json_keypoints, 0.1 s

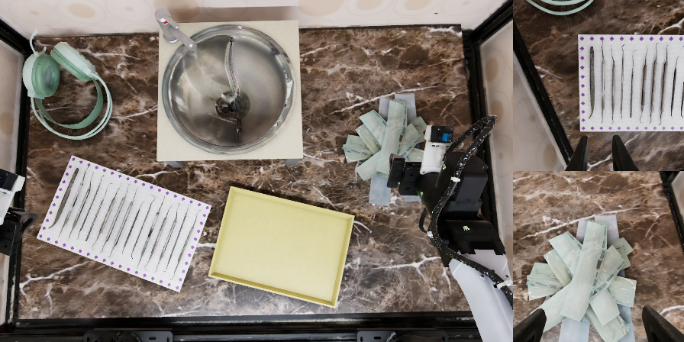R 407 -323 115, 65 -4 -76, -5 -100 1, 88. L 292 481 151, 30 -12 -95, -35 -94 1, 20. Camera 282 2 885, 13 1 -99, -1 -100 -2
{"right": {"points": [329.2, -318.1, 206.9, 409.2, -268.7, 114.9, 404.2, -376.6, 115.9]}, "left": {"points": [256.0, 495.6, 264.5, 285.4, 462.2, 151.2, 299.3, 500.1, 150.9]}}

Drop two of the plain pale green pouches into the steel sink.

{"right": {"points": [337.7, -295.4, 191.3, 428.7, -264.1, 102.0, 403.4, -367.8, 103.6]}, "left": {"points": [256.0, 495.6, 264.4, 285.3, 462.1, 151.2, 299.3, 500.1, 150.8]}}
